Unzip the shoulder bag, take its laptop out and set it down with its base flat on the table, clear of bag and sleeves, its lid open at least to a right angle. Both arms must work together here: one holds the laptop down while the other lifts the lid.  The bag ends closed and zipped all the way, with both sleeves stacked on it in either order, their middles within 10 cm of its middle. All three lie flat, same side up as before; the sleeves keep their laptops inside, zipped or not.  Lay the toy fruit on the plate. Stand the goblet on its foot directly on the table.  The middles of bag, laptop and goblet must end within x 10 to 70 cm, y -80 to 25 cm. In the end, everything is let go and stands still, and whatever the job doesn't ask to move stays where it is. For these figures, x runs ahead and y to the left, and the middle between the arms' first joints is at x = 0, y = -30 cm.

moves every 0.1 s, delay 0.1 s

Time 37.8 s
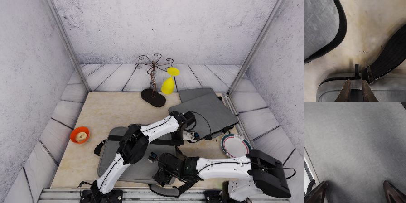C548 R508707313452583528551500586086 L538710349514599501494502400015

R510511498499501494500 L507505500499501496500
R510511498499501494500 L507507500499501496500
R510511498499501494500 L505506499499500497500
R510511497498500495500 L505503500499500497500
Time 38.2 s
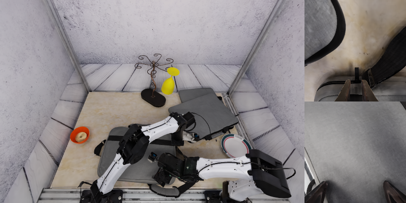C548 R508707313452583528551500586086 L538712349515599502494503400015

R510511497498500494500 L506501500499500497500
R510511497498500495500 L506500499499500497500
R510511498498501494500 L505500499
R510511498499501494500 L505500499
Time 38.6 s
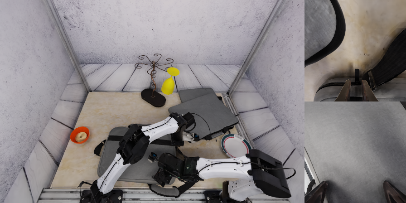C548 R508707313452583528551500586086 L539712350516599502494503400015

R510511498499501494500 L504500499
R510511498498501494500 L502500499
R510511497498500494500
R510511497498500494500
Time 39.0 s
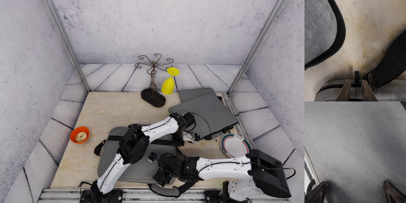C548 R508707313452583528551500586086 L540712349517598501493502400015

R510511497498501494500
R510511498498501494500
R510511498499501494500
R510511497499500494500
R510511497499500494500 L499504501
R510511497498500494500 L498508501
R510511497498501495500 L498510501
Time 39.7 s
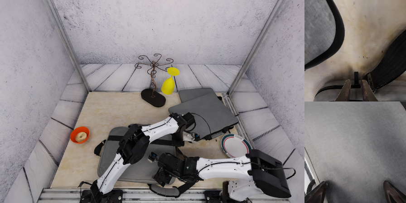C548 R508707313451583528551500586086 L540713349518598501493502400015

R510511497498501495500 L499510501
R510511497498501494500 L500508501
R510511497498500494500 L498509500
R510511497498500495500 L498510499
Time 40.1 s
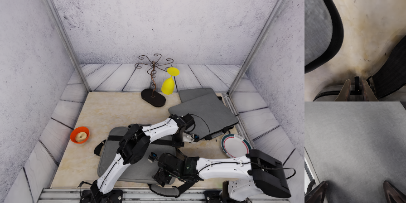C548 R508707313451583528551500586086 L540715349519598501493503400015

R509510497499500495500 L496512498
R509510498499501495500 L496509498
R510511498499501495500 L496508497
R510511497498500495500 L496506497499500502484
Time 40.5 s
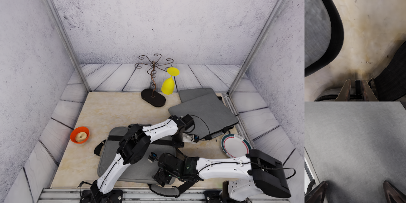C548 R508707313451583528551500586086 L541716350520598502493503400015

R509510497498500495500 L495506497498500503484
R509509498498500495500 L495506498499500503490
R509509498499501495500 L495506498499500503490
R509509498499501495500 L496506498499500502490
R509509498499501495500 L496505499
R509509498498500495500 L496505499
R508509498498500495500 L496505499
R509509498498500495500 L496505499
R509509498499501495500 L497505499
R509509498499501495500 L497505499
R509509498499501495500 L497505498
R509509498498500495500 L497505499
R509509498498500495500 L497504499
R509509498498500495500 L497505499
R509509498499501495500 L497504499
R509509498499501495500 L497504499
R509509498499501495500 L497504499
R509512497498500495500 L497504499
R510514496498500495500 L497504499
R510514496498500495500 L499500507501500500490
R510514497499500495500 L502496514502500499491
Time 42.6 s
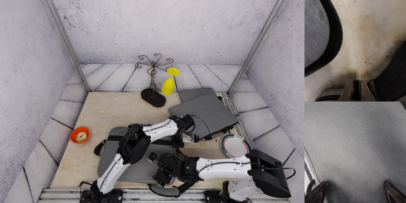C548 R508707313451583529551500586086 L541717349520598502493503400010

R510514497499501495500 L504494523503499497490
R510514497499501495500 L507492531504498496490
R510514497498500495500 L507492537505493494491
R510514496498500494500 L508492541506489493491
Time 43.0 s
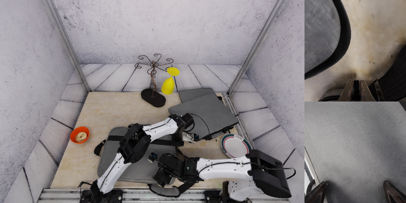C548 R508707313451582529551500586086 L541717352520598502493503400010

R510514496498500494500 L507492534506490493490
R511514497498501494500 L508492536506484494490
R511514497498501494500 L508492537506481494490
R511514497498501494500 L508492536506481494491
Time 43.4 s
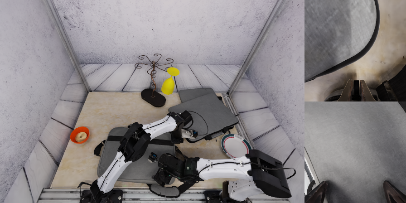C548 R508707313450582529551500586086 L540717357521598504502503400010

R511514496498501494500 L507492535505480494490
R511514496498500494500 L506492535505480495491
R511514496498500494500 L505492535505479495491
R511514496498500494500 L504492533505482495491
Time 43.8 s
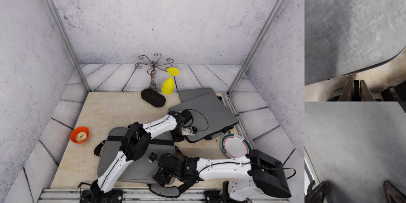C548 R508707313450582529551500586086 L541717360521598506515503401010

R511514496498500494500 L503492530505482495491
R511514496498500493500 L502492529505481496491
R511514496498501493500 L502492530504480496491
R512514496498501493500 L502492528504483496491
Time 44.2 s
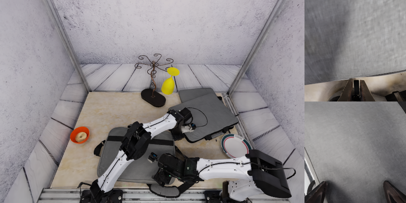C548 R508707313450582529551500586086 L540717363520598509528503404010

R511514496497500493500 L502492525504487496491
R511514496497500494500 L503492520504491496491
R512514496497500493500 L503492519504493496491
R512514497498501493500 L503492519504494496491
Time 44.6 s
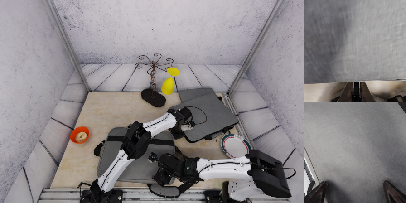C548 R508707313450582529551500586086 L540717365519598511536503407010

R512514497498501493500 L503492518504495496491
R512514497498501493500 L504492517504496497491
R512514496498501493500 L505493513504497497491
R512514496497500493500 L506493509504499497491
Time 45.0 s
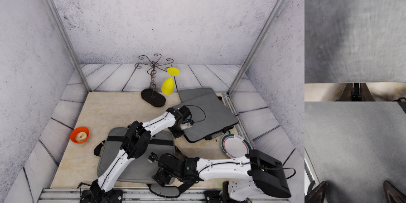C548 R508707313450582529551500586086 L539717368519597512540503408010

R512514496497500493500 L506493505504500497491
R512514496497500493500 L507493504504501497491
R512514497498501493500 L506493504504501498491
R512514497498501493500 L506494504504501498491
R512514497498501493500 L506494504503501498491
R512514496498501493500 L506494503503501498491
R512514496497500493500 L506494503503501498491
R512514496497500493500 L505494503503501498491
R512514496497500493500 L505494503503501498491
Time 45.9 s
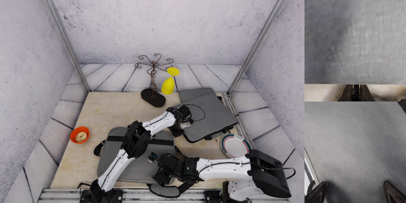C548 R508707313450582529551500586086 L540717369519597513541504409010

R512514497498501493500 L504495502502501498491
R512514497498501493500 L503495502
R512514497498501493500 L503495502
R512514496497500494500 L502496501
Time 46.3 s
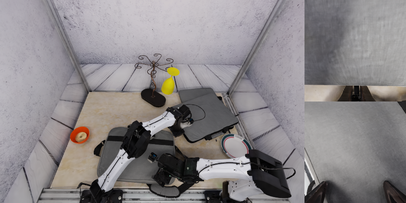C548 R508707313450582529551500586086 L540717369520597514541504409010

R512514496497500494500 L502496501
R512514496497500493500 L502496501
R512514496498501493500 L502496500
R512514496498501493500 L501496500
R512514496497500494500 L501496500
R512514496497500494500 L501497500
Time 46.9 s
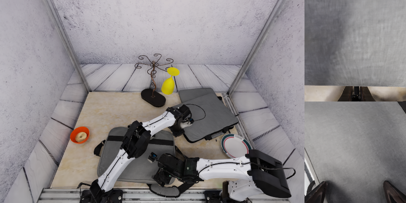C548 R508707313450582530551500586086 L540716370520597514541505409010

R511514496497500494500 L501498499
R512514496497500493500
R512514496498500493500
R512514496498500494500
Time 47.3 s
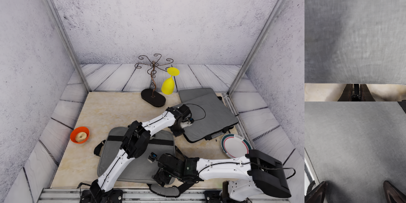C548 R508707313450582530551500586086 L540716370521597515541505409010

R512514496497500494500
R512514496497500493500
R512514496497500493500
R512514496497500493500
R512514496497500493500
R511514496497500493500
R512514496497500493500
R512514496497500493500
R512514496497500493500
R512514496497500493500 L496501504498492500491
R512514496497500493500 L492501510497485500491
R511514496497500493500 L490500512496478500491
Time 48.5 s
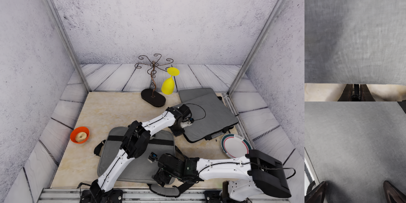C548 R508707313450581530551500586086 L541715370521597515542505409010

R512514496497500493500 L489500514494474500491
R512514496497500493500 L487503515493471500491
R512514496497500493500 L485509515491470500491
R512514496497500493500 L484517512490469500491
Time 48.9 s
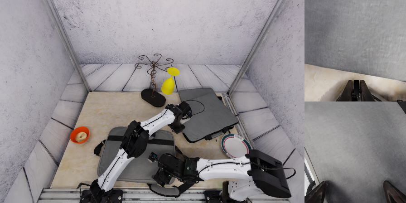C548 R508707313450581530551500586086 L539711374518596519559505420010

R511514495497500493500 L484517509488469500491
R512514495497500493500 L483516507488469500491
R511514496497500493500 L480516507487468500491
R511514496497500493500 L477515507487468500491
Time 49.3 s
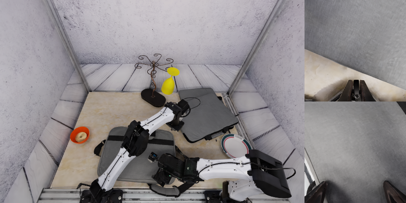C548 R508707313450581530551500586086 L537711376515597519577500437010

R512514495497500493500 L475515506487468500490
R512514495497500493500 L474514504487468500490
R511514495497500493500 L472514502487468500490
R512514495497500493500 L468513500487468502490
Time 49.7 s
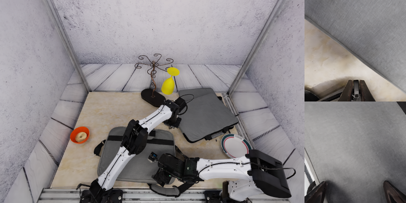C548 R508707313450581530551500586086 L533711379513597518591495459010

R512514495497500493500 L463512499487470503490
R512514495497500493500 L464512498488475504491
R512514495497500493500 L463511496489482505491
R512514495497500493500 L465507495490487506491
